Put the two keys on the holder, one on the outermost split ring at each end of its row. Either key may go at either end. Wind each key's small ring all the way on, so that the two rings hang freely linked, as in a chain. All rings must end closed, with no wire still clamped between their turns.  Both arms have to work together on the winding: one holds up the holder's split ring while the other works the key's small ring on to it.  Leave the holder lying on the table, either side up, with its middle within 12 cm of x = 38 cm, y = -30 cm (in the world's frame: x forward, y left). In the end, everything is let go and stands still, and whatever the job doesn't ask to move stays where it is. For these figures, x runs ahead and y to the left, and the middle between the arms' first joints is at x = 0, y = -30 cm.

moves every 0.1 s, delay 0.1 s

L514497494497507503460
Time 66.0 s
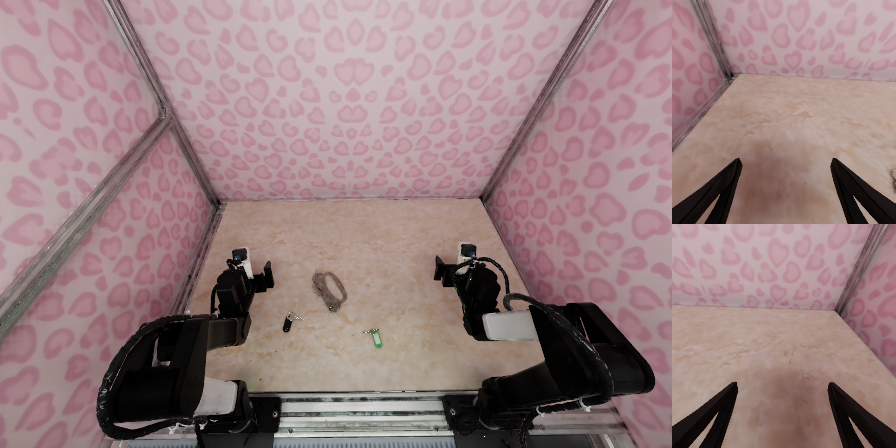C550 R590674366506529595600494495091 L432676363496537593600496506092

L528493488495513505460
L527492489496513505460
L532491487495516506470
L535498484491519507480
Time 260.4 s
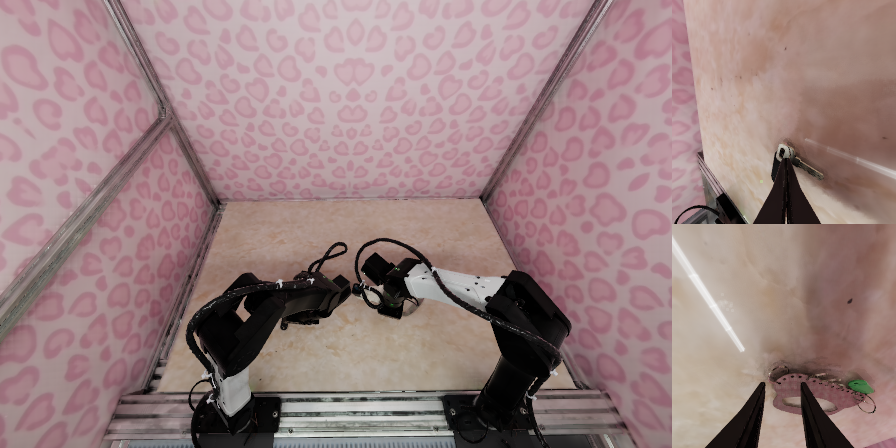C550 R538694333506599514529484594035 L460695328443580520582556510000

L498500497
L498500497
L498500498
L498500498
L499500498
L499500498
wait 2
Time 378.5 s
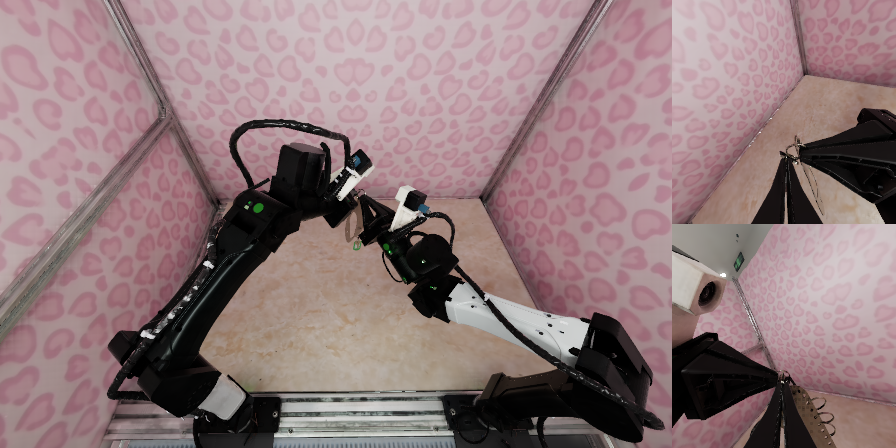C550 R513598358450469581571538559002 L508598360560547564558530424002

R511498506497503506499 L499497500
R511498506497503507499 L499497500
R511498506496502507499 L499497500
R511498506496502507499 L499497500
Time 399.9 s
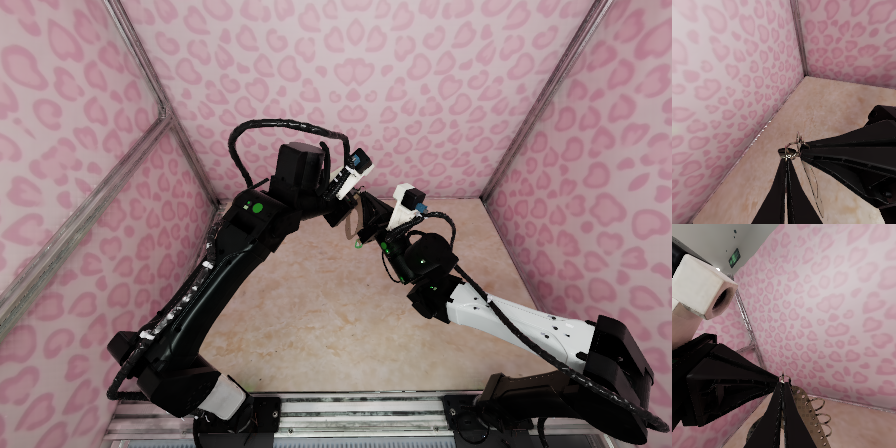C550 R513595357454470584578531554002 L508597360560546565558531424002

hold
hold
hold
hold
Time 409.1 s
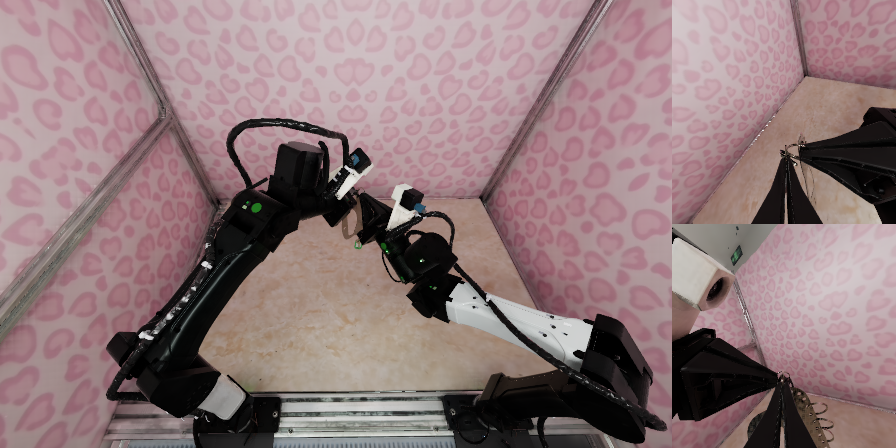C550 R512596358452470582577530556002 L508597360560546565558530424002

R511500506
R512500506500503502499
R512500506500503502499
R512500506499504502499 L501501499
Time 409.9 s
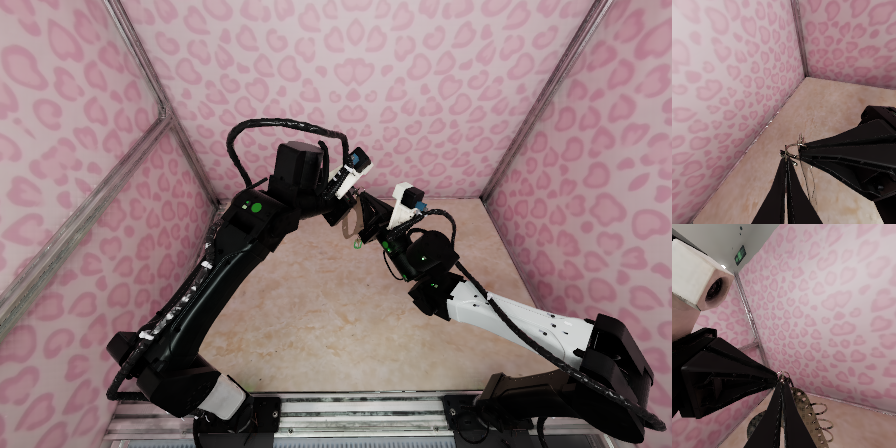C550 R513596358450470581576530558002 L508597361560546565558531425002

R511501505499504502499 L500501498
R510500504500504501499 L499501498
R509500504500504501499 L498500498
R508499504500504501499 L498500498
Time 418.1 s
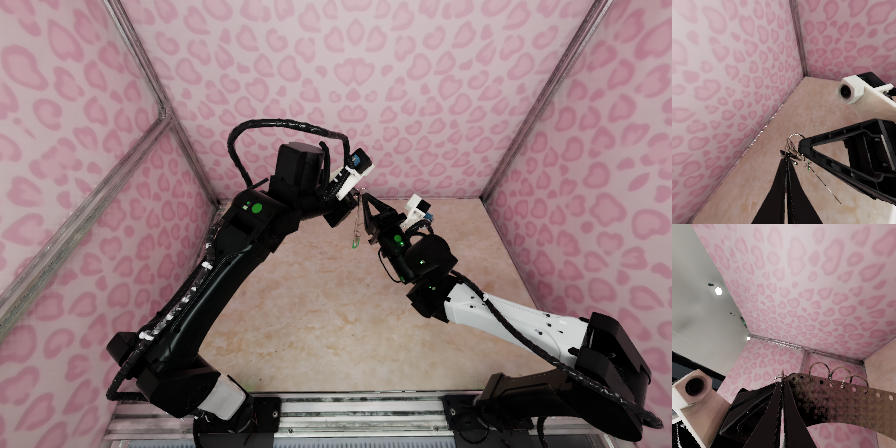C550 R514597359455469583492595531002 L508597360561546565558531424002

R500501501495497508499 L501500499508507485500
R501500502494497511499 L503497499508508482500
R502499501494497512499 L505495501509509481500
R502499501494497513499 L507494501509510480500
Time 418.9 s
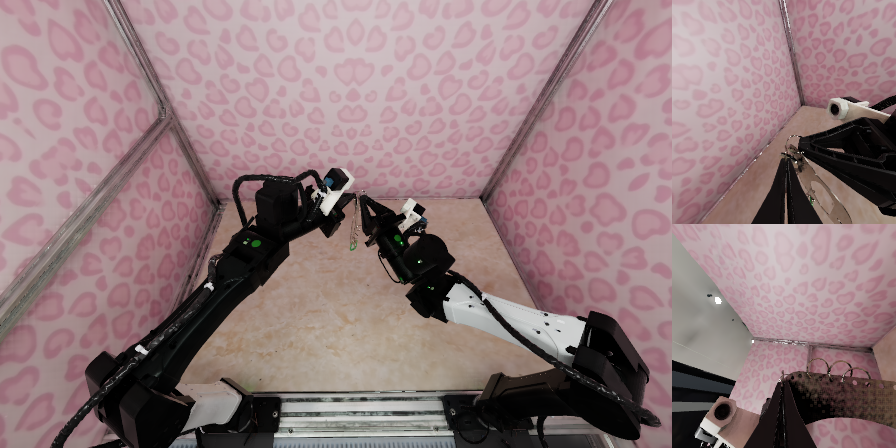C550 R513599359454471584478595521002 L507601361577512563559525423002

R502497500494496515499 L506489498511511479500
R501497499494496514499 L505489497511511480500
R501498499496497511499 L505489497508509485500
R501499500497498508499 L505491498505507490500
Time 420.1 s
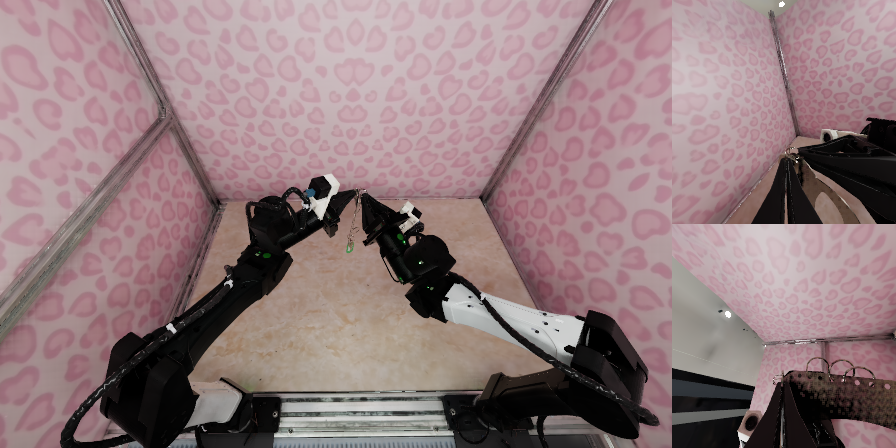C550 R514598359455468583461591514002 L508597360583485554556522420002

R499503500 L502503500
R499503500 L502502500
R499503500 L501502500
R499502500 L501502499
hold
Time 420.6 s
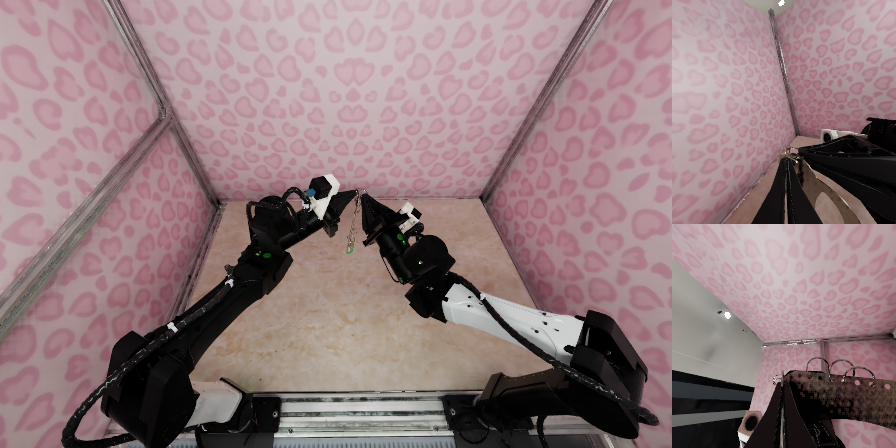C550 R514598359455469584462591514002 L508598361583486554556522420002

hold
hold
hold
hold
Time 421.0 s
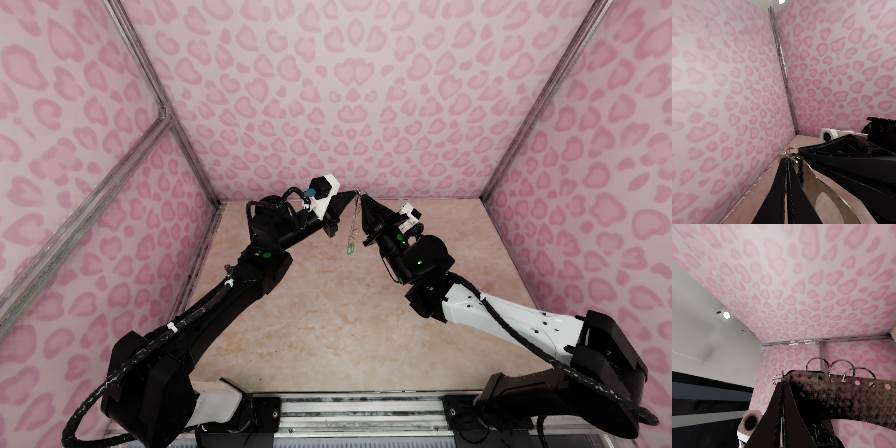C550 R514599359455469584462592513002 L508598361583487554556521420002

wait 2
R499499499500499502499 L500498500504503494500
R499499499498498505499 L500499500507505489500
R499499499496497508499 L501499500510507484500
R499499499495496509499 L501499498511507481500
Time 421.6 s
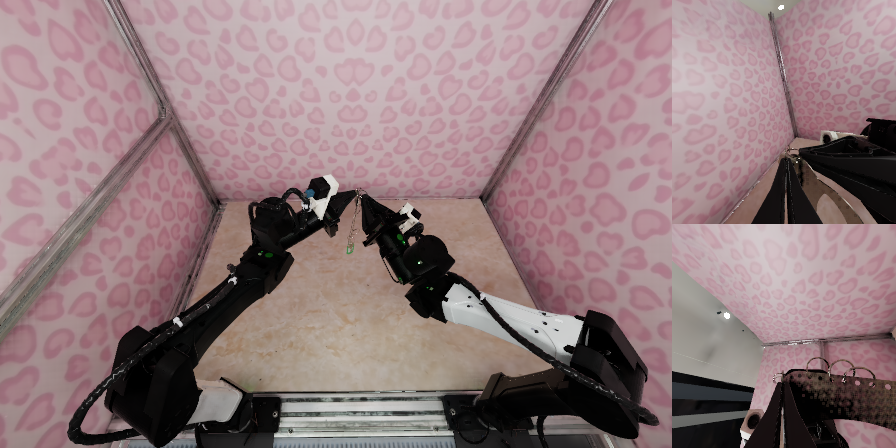C550 R514599359455469584460591512002 L509599361584480551554520418002

R499499499495496510499 L499496496512508479500
R498498499495495511499 L497494495513507478500
R498498498496496509499 L496493495510505483500
R498498498497497506499 L495492493507502489500
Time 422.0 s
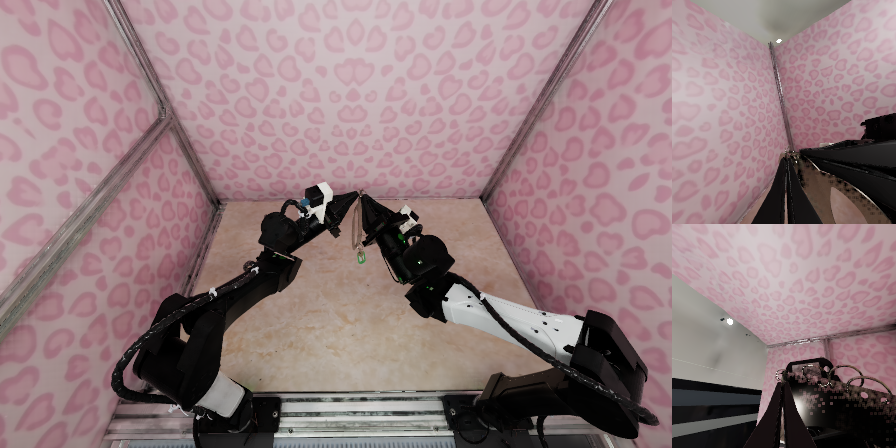C550 R514599360456469584452587506002 L510600363582461541551519416002

R497498498499498504499 L494492493504501493500
R497498498499498503499 L495494494503500495500
R497499498 L495497495503500496500
R497501499 L496498496502499497500
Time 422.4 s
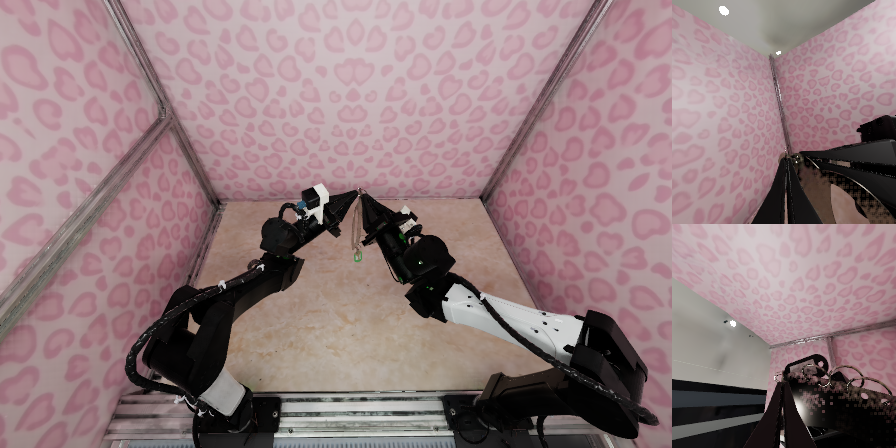C550 R514598359456468584449586506002 L510598362581458540551518416002

R498501499 L497499497502499498500
L498499498
hold
hold
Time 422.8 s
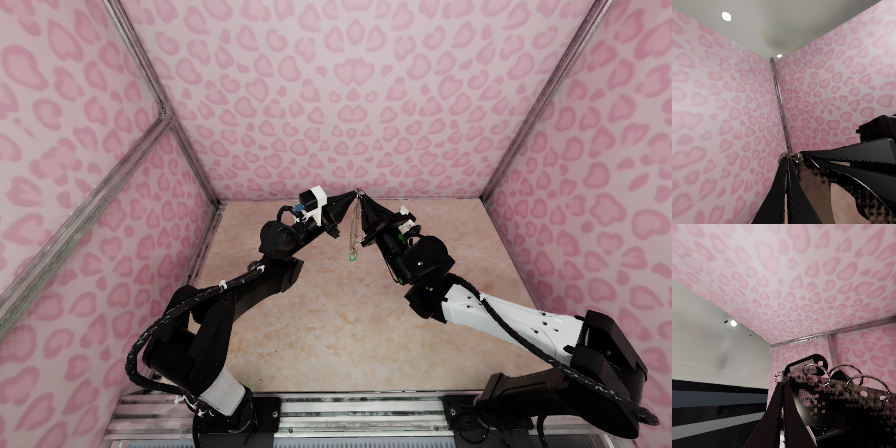C550 R513598359455468583448585505002 L509598361580456540552519416002

hold
hold
R500501502
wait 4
R501500501 L500499500500500500510
L500499500500500500510
R501499501 L501499499500500500507
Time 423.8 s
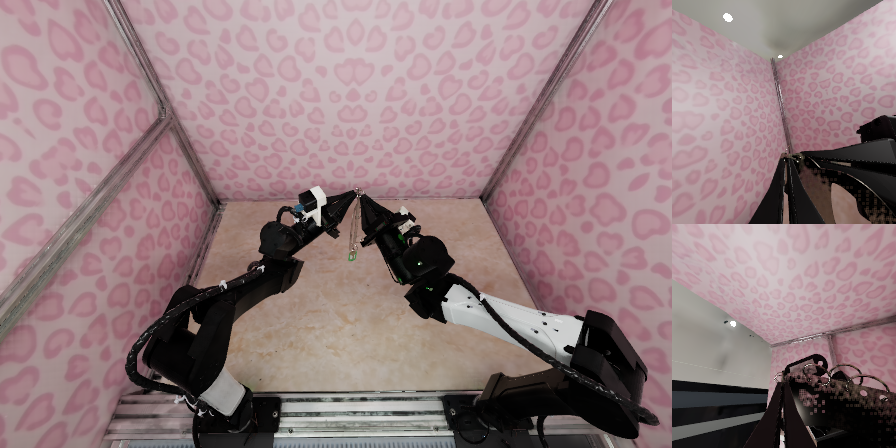C550 R513599359455470584449586504002 L508598361579454540553519417011

R501495499 L502502500
R503489497503500502499 L500504501
R504484496505500503499 L498505501
R505482495505500504499 L494506499498500502500
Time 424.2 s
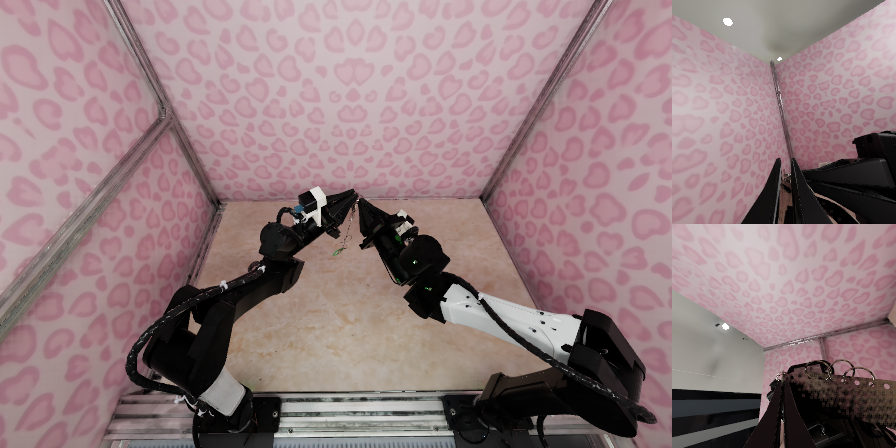C550 R512603360454475585452588501002 L509598360580454539552520417011

R505481495505500505499 L491508498497499503500
R505481495506500505499 L490507496497499504500
R505481495506500505499 L489505496496498505500
R505482495505500504499 L489505498495497507500
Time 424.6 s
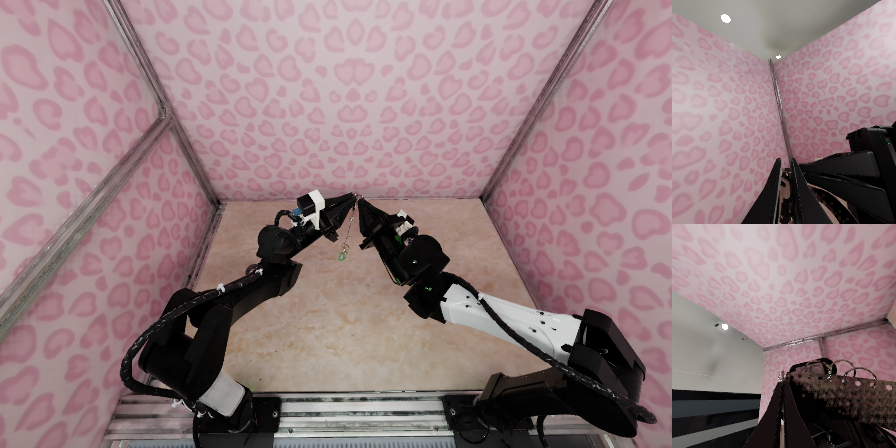C550 R512602360454473585452587501002 L507598358581456539551520416011

R504485496504500503499 L489507499494496508500
R504488497503500502499 L490510501494496509500
R503490497503500502499 L493512503494496508500
R503492498 L495514506494497506500
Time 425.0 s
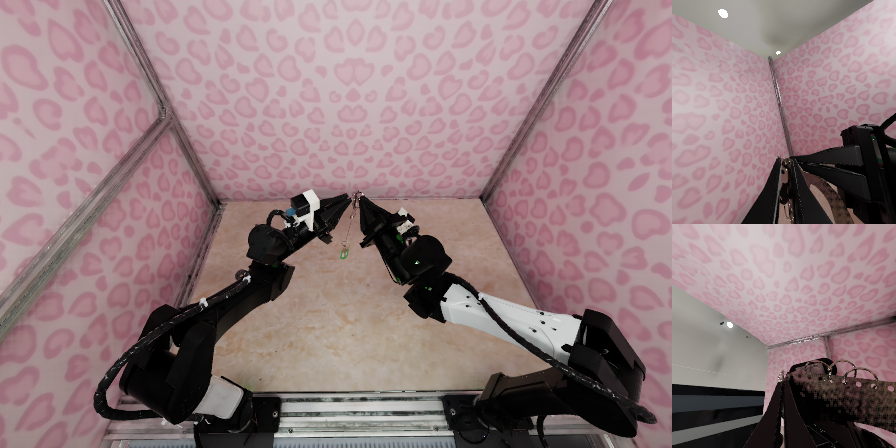C550 R513600359455470584450586504002 L505597356582460541552521417011

R503495498 L497514507495498505500
R502497499 L497513507495498504500
R501499500 L497510506496498503500
R500501501 L497509505497498502500
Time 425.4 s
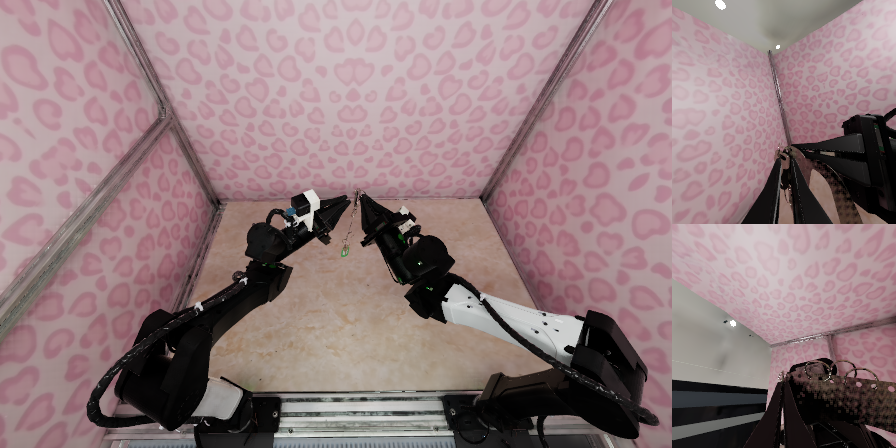C550 R513598359455468583449586505002 L505599357583464543552520417011

R500502501 L497506504498498502500
R500502501 L497503502
R500502501
R499502500 L499498499
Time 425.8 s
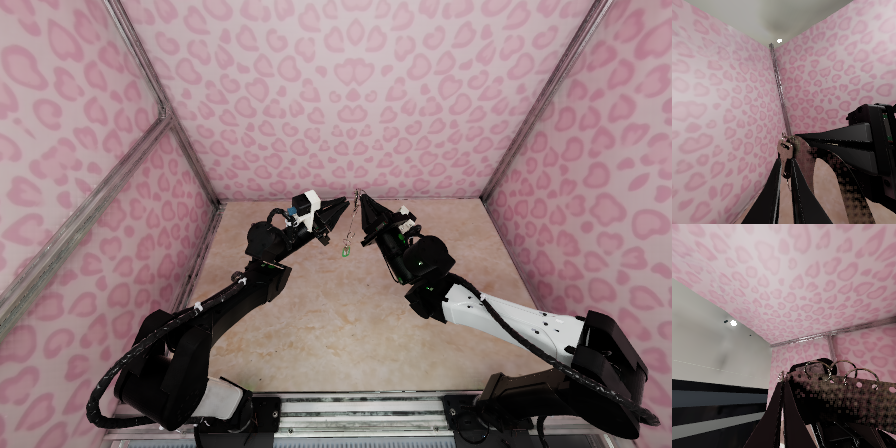C550 R513598359455468583449586505002 L504601358583466545552519417011

R499502500
R499502500
R500502501
R500502501
R500502501
hold
R499502500
hold
hold
R500502501
hold
R500502501
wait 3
R500501501501501496499 L500499500499499502500
R501501500503503492499 L499498500498498504500
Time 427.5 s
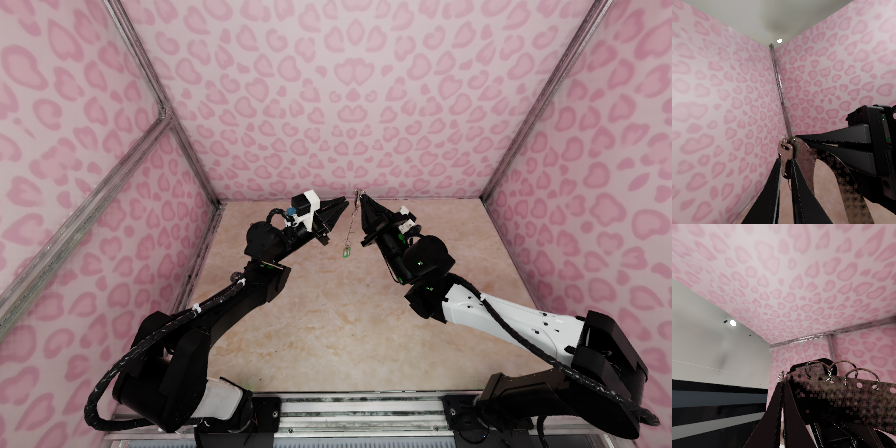C550 R513598359455468584449586505002 L504600357583466545553519417011

R501500500505504489499 L499498499497498506500
R500498499507504488499 L500498500496497507500
R501497499507505488499 L501498502495497508500
R501496499508505488499 L502498503495497508500
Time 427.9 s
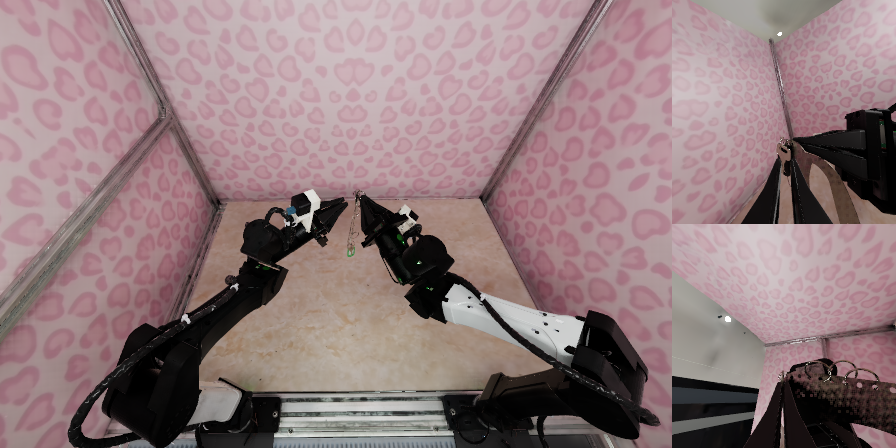C550 R513599359455470584459591510002 L503600356583473548554520418011

R501495499508505488499 L501496503496497508500
R502495499508505487499 L501496502496497508500
R502495499508505487499 L502495502496497508500
R502494499508505487499 L502494501496497508500
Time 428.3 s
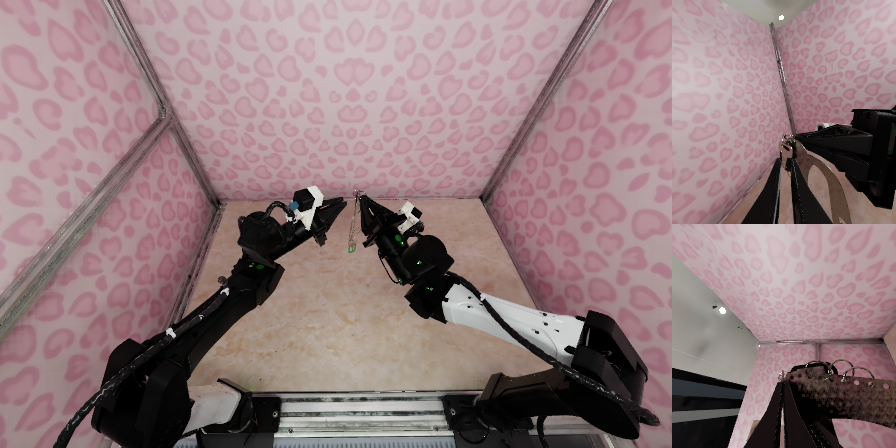C550 R513599359454470584472594518002 L502600357583481552555520419011

R502493498509505488499 L503494500496498508500
R502492497509505488499 L503495500496498508500
R502491497509505488499 L503495500497498508500
R502491497509505488499 L503496499497498509500
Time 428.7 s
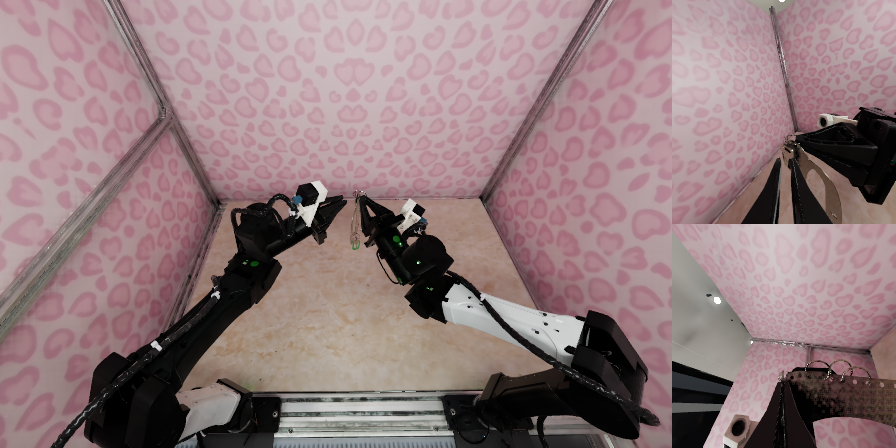C550 R513600359454471584485596525002 L503599357583490555556521420011

R503491498509505488499 L502495499497498509500
R503491498509505488499 L502494498497498508500
R503490498509505488499 L502494498498499506500
R503490497509505488499 L502495498499500504500
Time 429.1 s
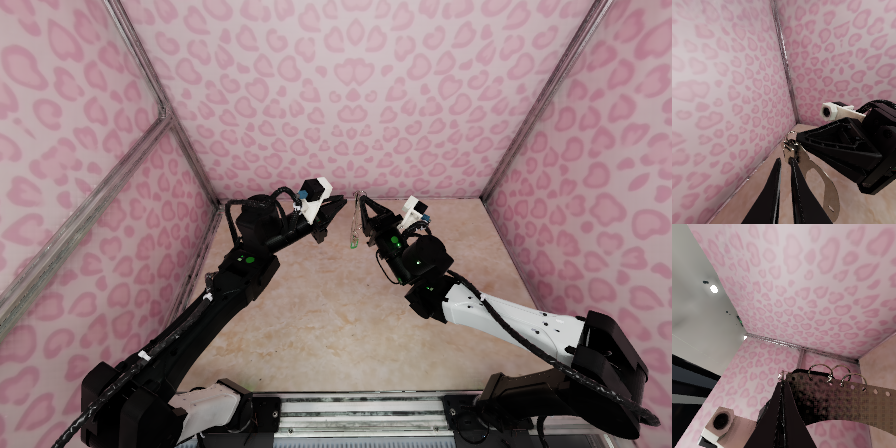C550 R513600359454471584498595532002 L503599357582498558557522421011

R503490497509505488499 L502495499
R503490497509505488499 L502493499
R502491497509505488499 L503489498
R502491497509505488499 L503490498
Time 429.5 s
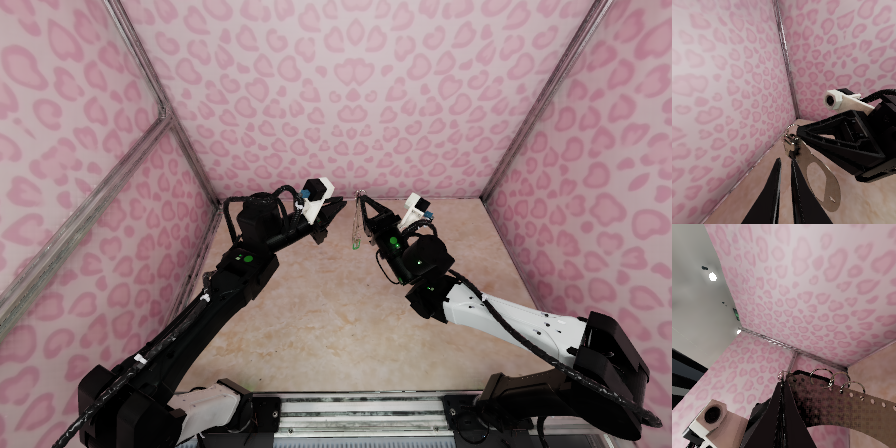C550 R513599359454471584511592538002 L502599357581501559557522421011

R502491498509505488499 L502494499
R502490498509505488499
R502490498509505488499
R502491497509505488499
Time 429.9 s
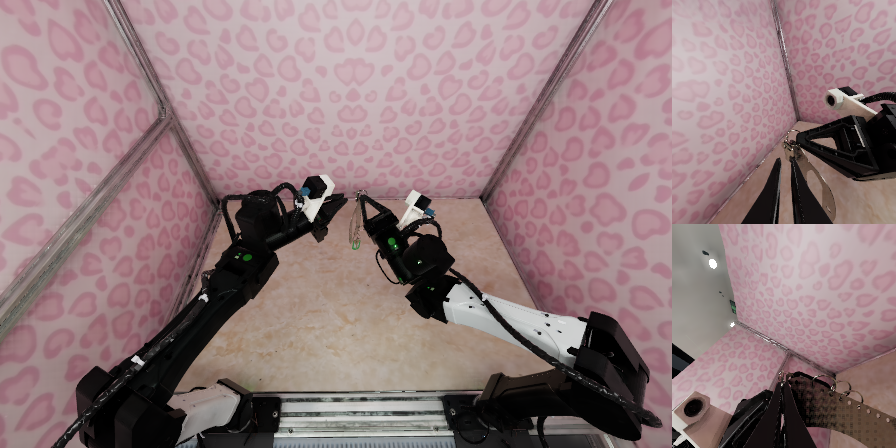C550 R513599359454471584525587544002 L503598357581500558557523421011

R502491497509505488499
R502491497508505488499
R502491497508505488499
R503491498508505488499
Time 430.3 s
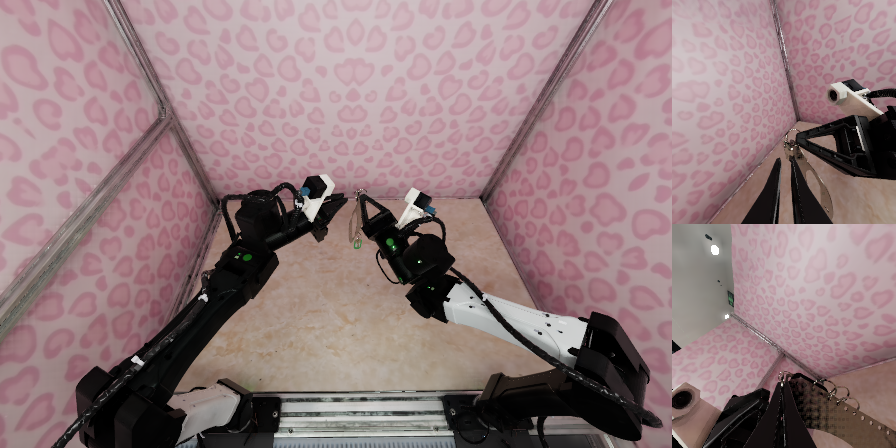C550 R513598359454471584539578548002 L503598356582500558556523421011

R503491498509505488499
R503492498509505488499
R502492497509505488499
R502491497509505489499
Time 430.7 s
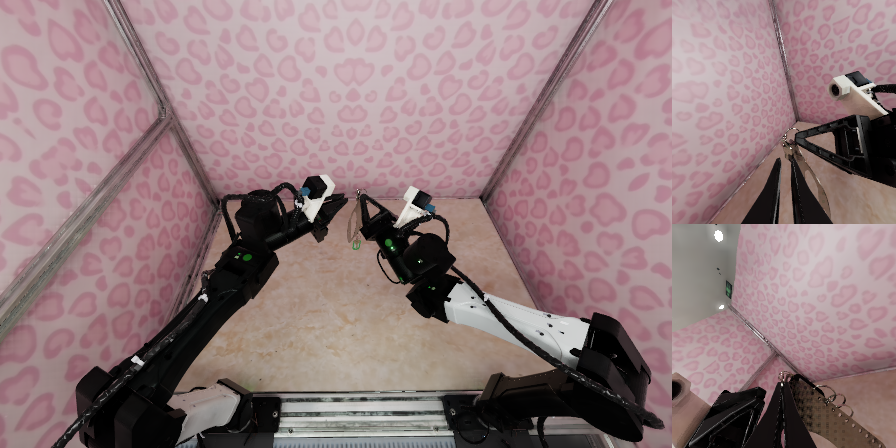C550 R513598359454471584551569551002 L503598356582500557556523420011

R502491497509505489499
R502491497509505489499
R502491497509505489499
R503491498509505489499
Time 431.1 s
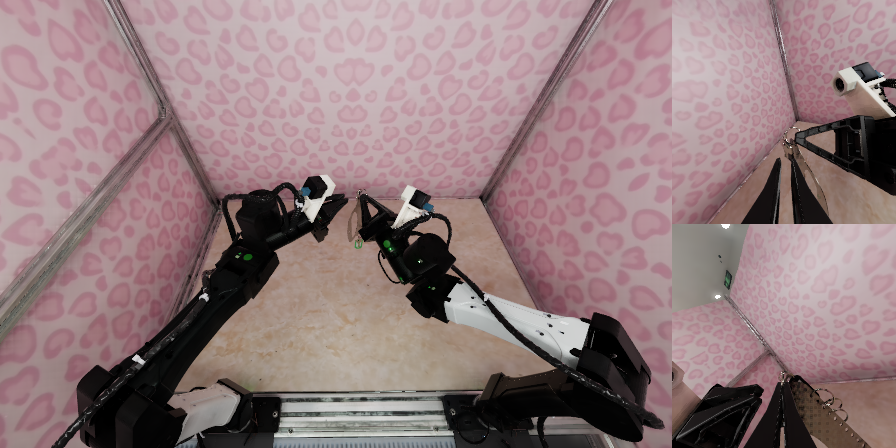C550 R513598359454471584560560553002 L503598356582500557556523420011

R502491497509505489499
R502490497509505489499
R502490497509505489499
R502490497508505489499
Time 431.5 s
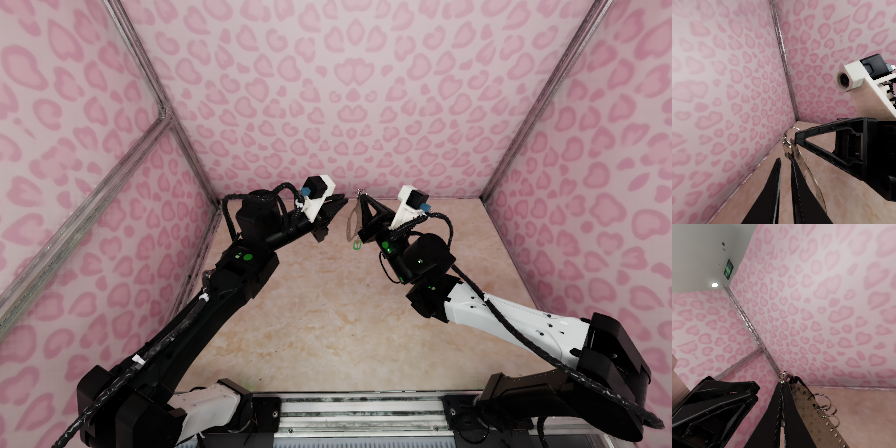C550 R513598359454471584569548554002 L503598356582500557556523420011

R502491497508505489499
R502491497508505489499
R501491497509505489499
R501491497509505489499
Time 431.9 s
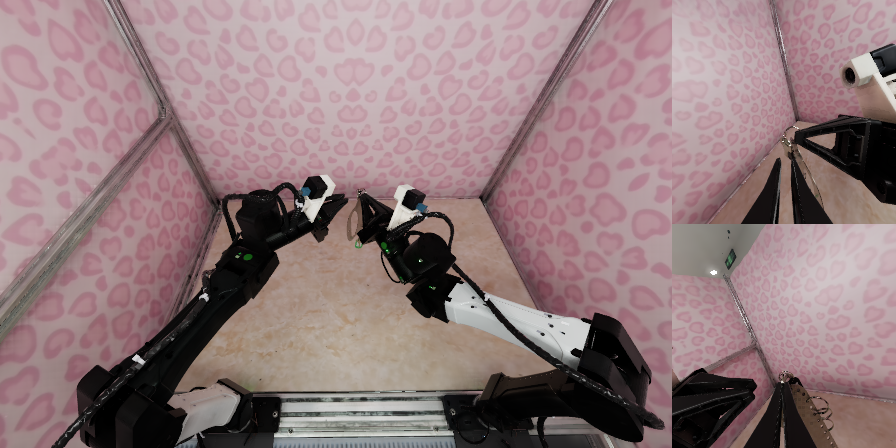C550 R513598359454472584577535554002 L503598356582500557556523420011

R501491496509505489499
R501491496508505489499
R501491496508505489499
R500491496508505490499
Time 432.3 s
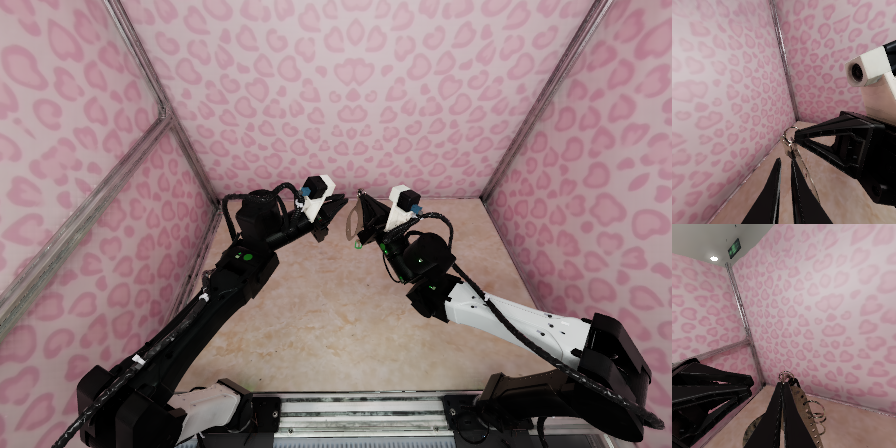C550 R513598359454472584583520552002 L503598356582500557556523420011

R500491495509505490499
R500491495509505490499
R501491496507503493499
R502491497505502497499
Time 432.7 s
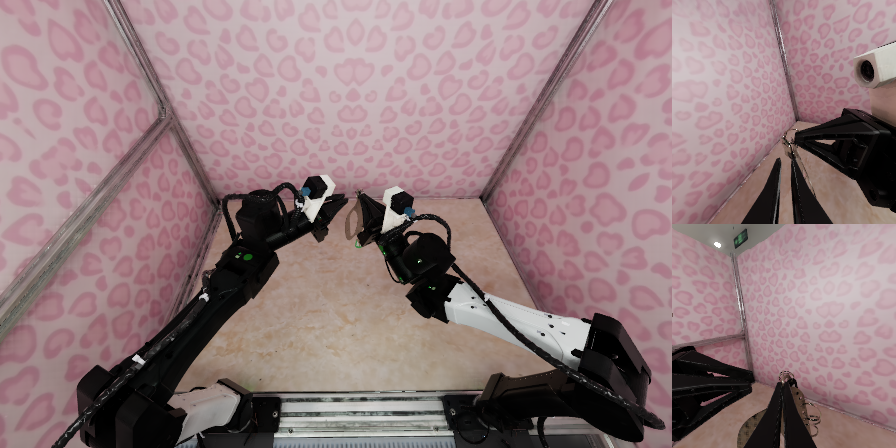C550 R512598358453472584586506550002 L503598356582500557556523420011

R502491497503501500499
R502491497
R502491497
R502491497501500503499
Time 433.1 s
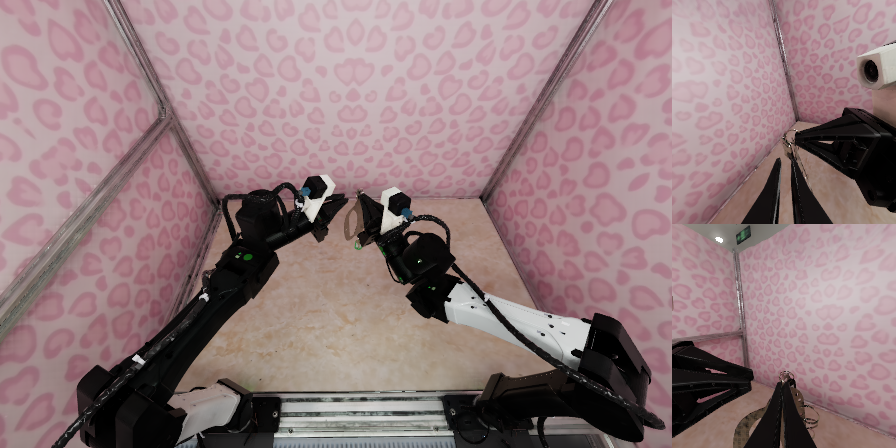C550 R512598358453472584587504549002 L503598356582500557556523420011

R502491497501500503499
R502492497
R501495498
R500498499
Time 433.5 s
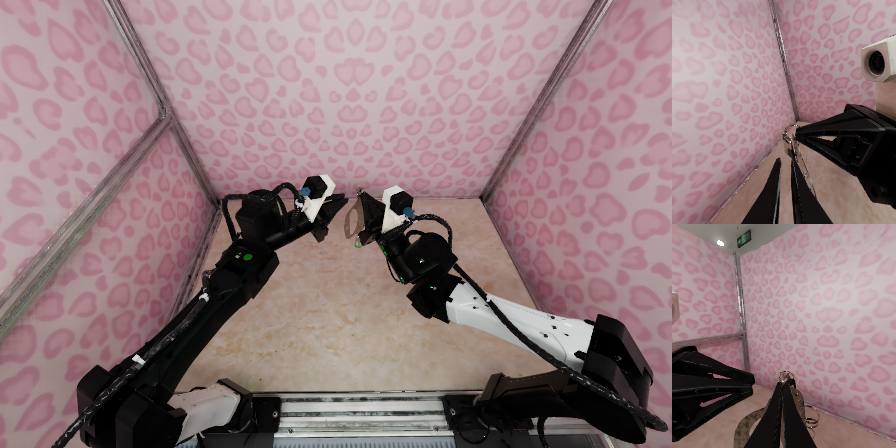C550 R513596357454470583587504550002 L503598356582500557556523420011

hold
hold
hold
hold
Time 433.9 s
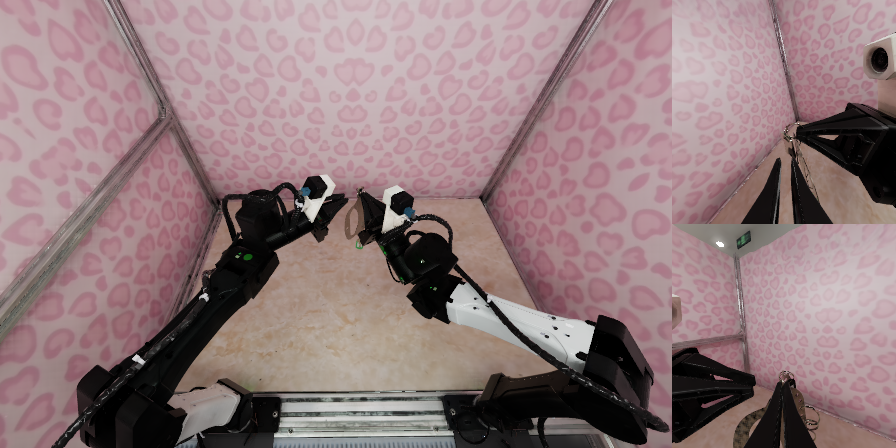C550 R513596357454470584587505549002 L503598356582500557556523420011

hold
hold
hold
hold
hold
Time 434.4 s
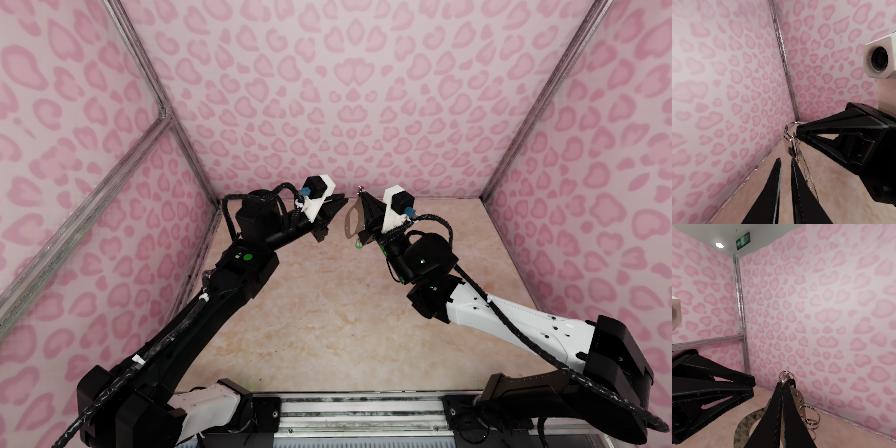C550 R513595357454470584587505549002 L503598356582500557556523420011

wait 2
L504499502501505504500
L507499505501511508500
L506500503501510508500
L506506501499511509500
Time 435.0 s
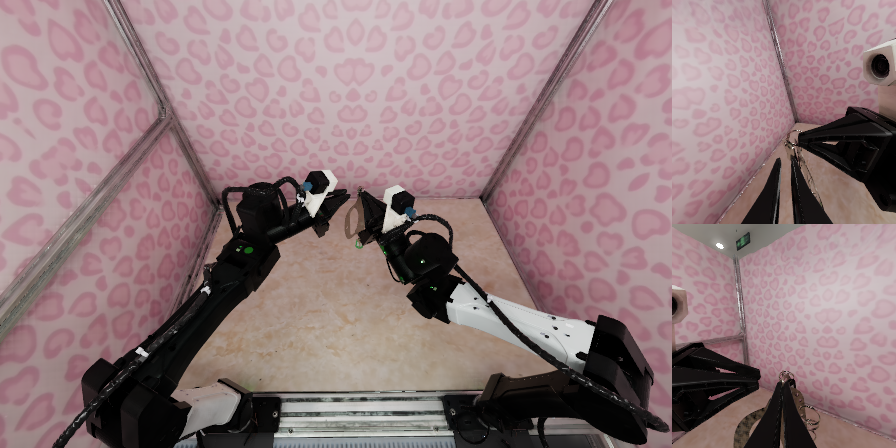C550 R513595357454470584587505549002 L505594359585501552550529418011

L507511498498512510500
L508510500498513510500
L505511500498510509500
L505513499496508507500
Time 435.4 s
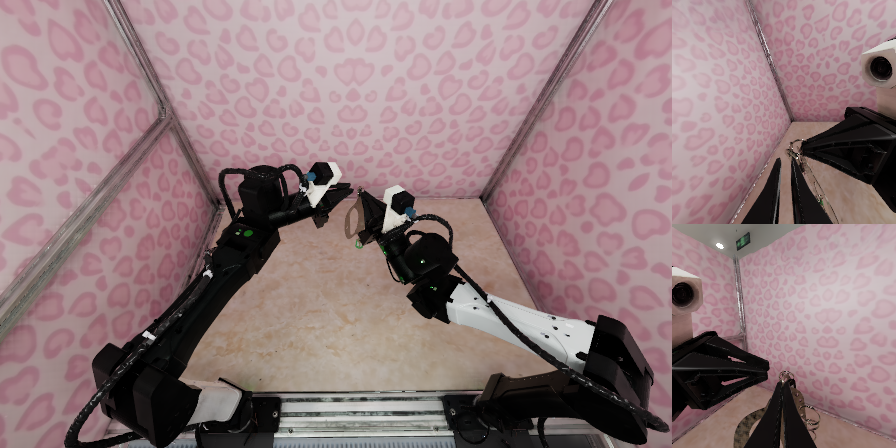C550 R513595357454470584587505549002 L507594360590506544540534415011

L506512499496505505500
L504510499496503503500
L502510498496502502500
L501509497496502502500
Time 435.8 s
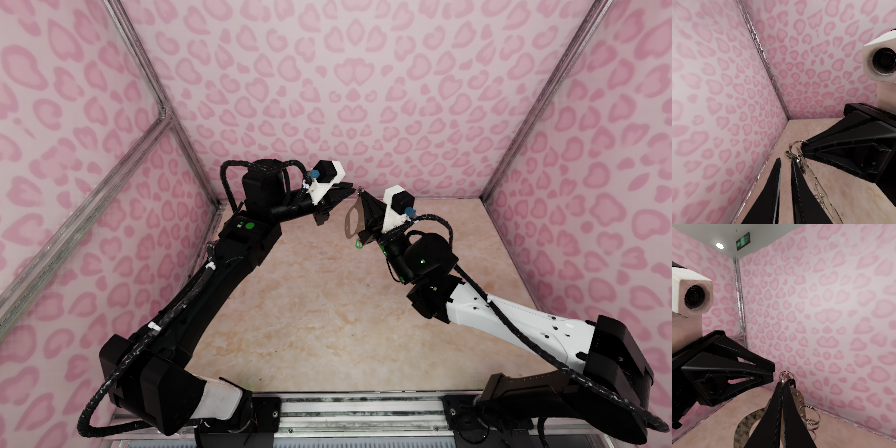C550 R513595357454470584587505549002 L507594361590508542538534414011

L501509497497502502500
L501508497497502502500
L501508498497501502500
L501507498497501501500
L501505499
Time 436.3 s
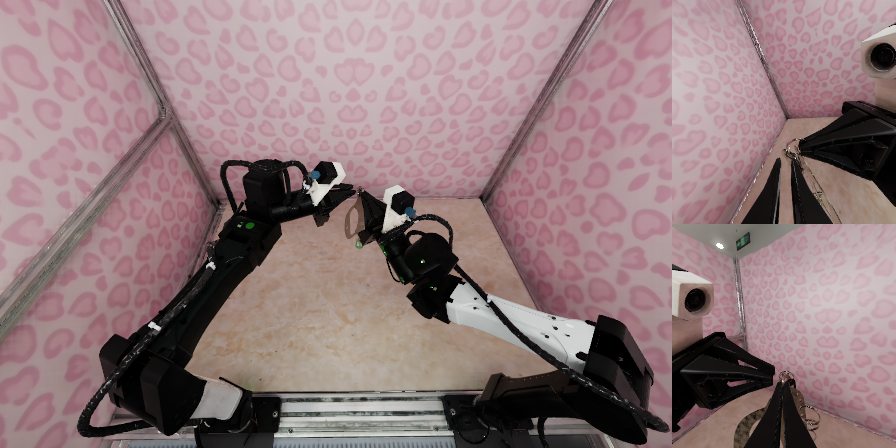C550 R513595357454470584587505549002 L508596360591509541536533413011

L500504499
L500503500
L500503500
L500503500
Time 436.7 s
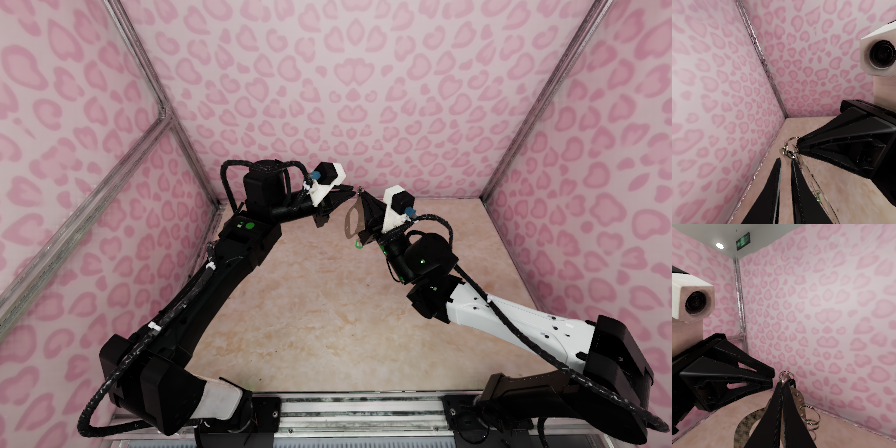C550 R513595357454470584587505549002 L508596360591510541536532412011

L500503500
L500502500
L500502500
L500502500
L500502500
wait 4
L502499502
L504499503
L505499504
L505498504
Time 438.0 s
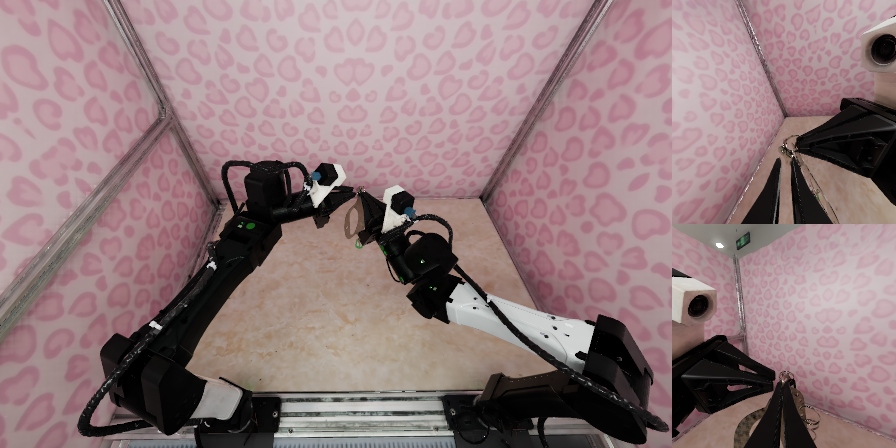C550 R513595357454470584587505549002 L508598360591511540535531412011

L504495503
L503493503
L502491502
L502491502
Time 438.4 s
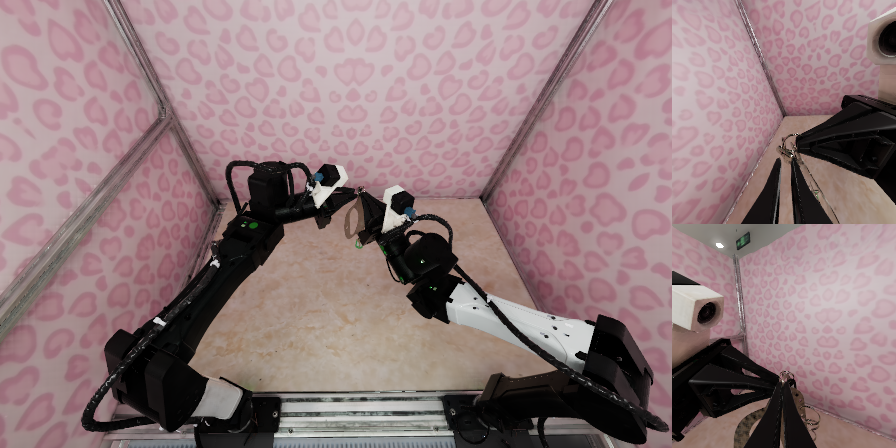C550 R513595357454470584587505549002 L509599361591511540535531412011

L502491502
L501491502
L501491502
L500493502
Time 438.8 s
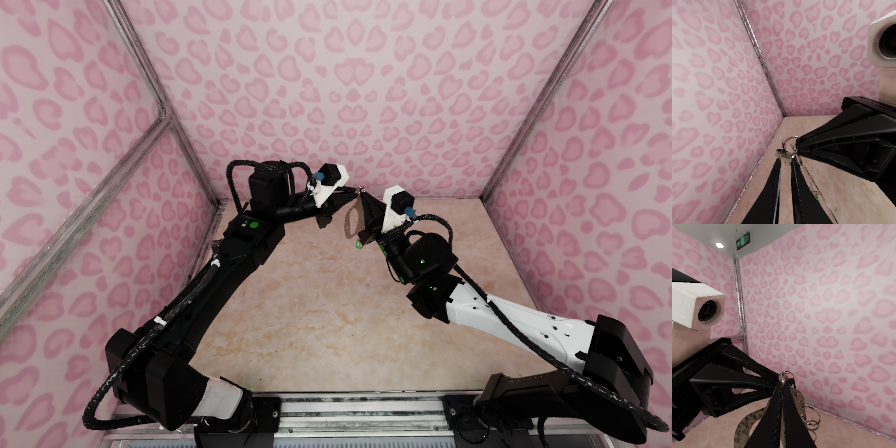C550 R513595357454470584587505549002 L509597361591511540535532412011

L500496501
hold
hold
hold
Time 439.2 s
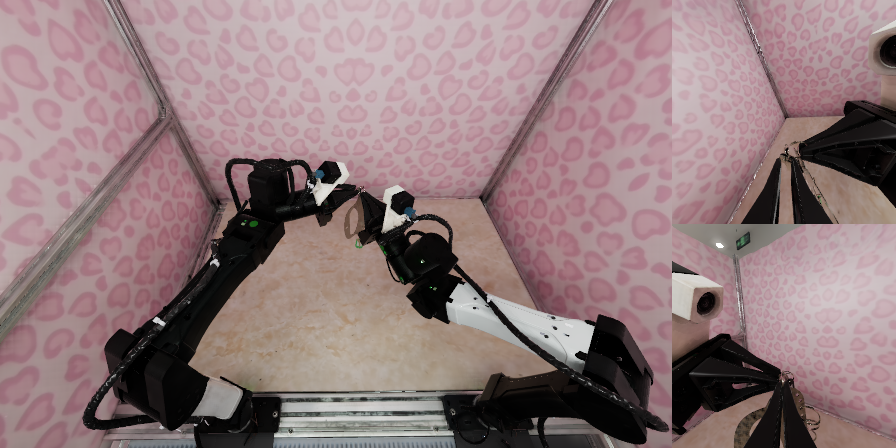C550 R513595357454470584587505549002 L509596361591510541536532413011

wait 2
L502500500
L503501501
L503500501
hold
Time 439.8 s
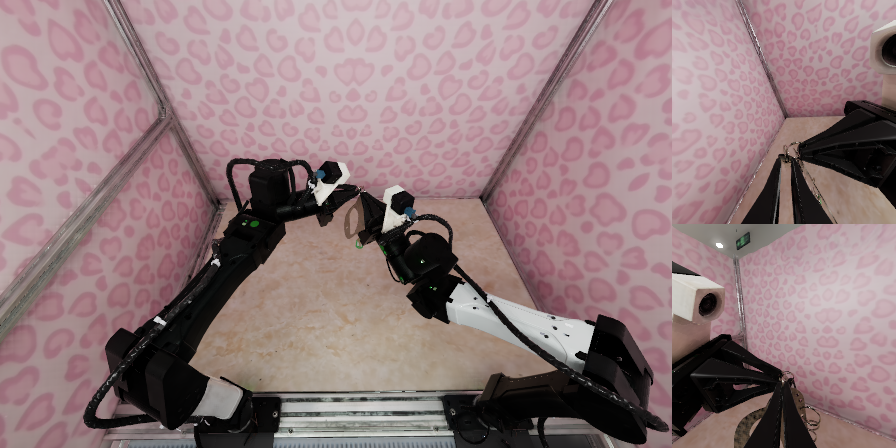C550 R513595358455470584587505549002 L510597361591510541536532412011

hold
L500498500
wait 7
L500500499500500500495
L500500499500500500495
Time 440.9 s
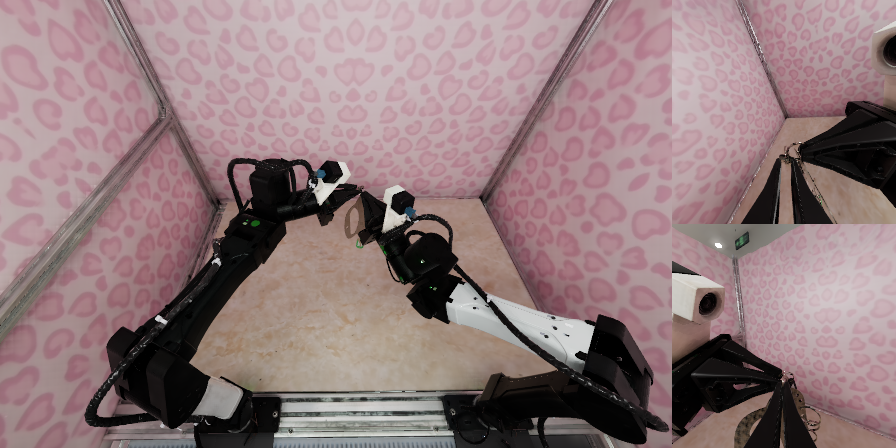C550 R513595358455470584587506549002 L510596361591510541536532412007

L500501499500500500495
hold
hold
hold
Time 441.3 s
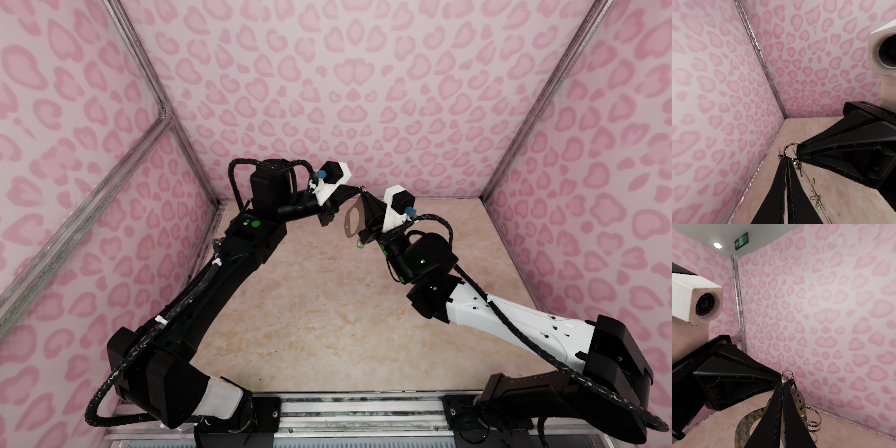C550 R513595358455470584587506548002 L510596361591510540535532412002

hold
L499501501500499500504
hold
hold
